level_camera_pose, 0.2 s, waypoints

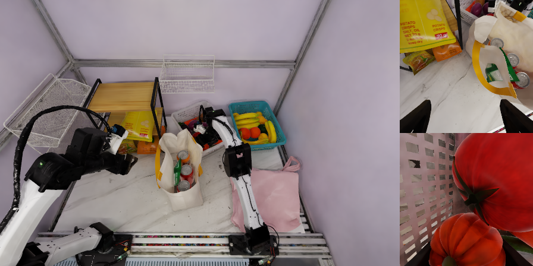R 22 829 568, -31 95 -8, 77 29 57, 70. L -269 564 344, 25 75 61, 92 1 -39, 79. Camera 883, 0 78 63, 100 -1 0
R506707392469595492577529557070 L433641336525575561592501461079

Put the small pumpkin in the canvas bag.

R509694393469595494577528558064 L433641336525576560592501460080
